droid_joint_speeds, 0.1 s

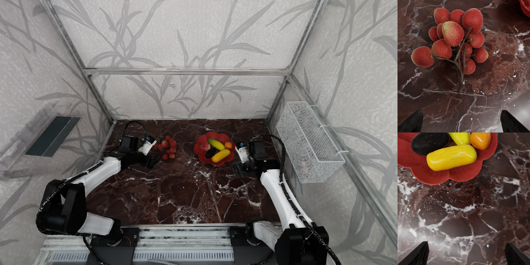R joints 3 64 50 -47 -4 -17, 273 -279 159, 48 9 -87, 33 -94 8, 84. L joints -11 84 50 -19 13 17, 356 191 118, 53 -34 -78, -54 -84 0, 84. Camera -128 -59 888, 65 -1 -76, 0 -100 1

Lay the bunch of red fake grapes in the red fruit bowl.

[0.18, -0.44, -0.20, -0.15, 0.26, 0.70, 0.10, 0.01, 0.00, 0.00, 0.00, 0.00, 0.00, 0.10]
